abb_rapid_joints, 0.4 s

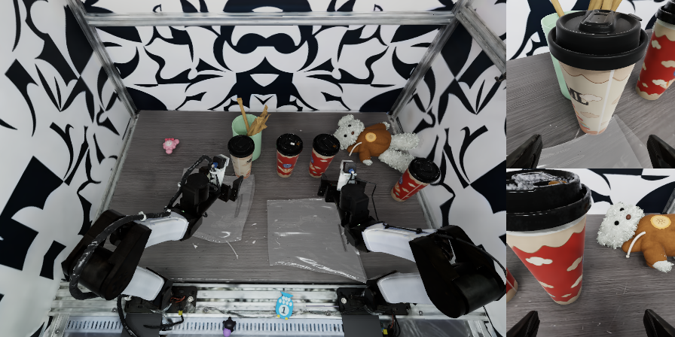R joints 20 81 19 41 22 7, 360 -238 103, 94 -5 -34, -5 -100 3, 88. L joints -25 87 27 42 2 1, 365 124 115, 84 -44 -33, -46 -89 0, 88. Camera -87 41 854, 54 0 -84, 1 -100 0
T_ROB_R: MoveAbsJ [20.2,81.2,18.8,40.7,22.0,7.0], vmax, fine, tool0;
T_ROB_R: g_MoveTo 87.8;
T_ROB_L: MoveAbsJ [-25.2,86.7,26.6,42.3,2.2,1.0], vmax, fine, tool0;
T_ROB_L: g_MoveTo 88.1;

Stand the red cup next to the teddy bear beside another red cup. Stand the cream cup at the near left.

T_ROB_R: MoveAbsJ [21.3,79.7,20.3,39.0,16.5,5.7], vmax, fine, tool0;
T_ROB_R: g_MoveTo 88.2;
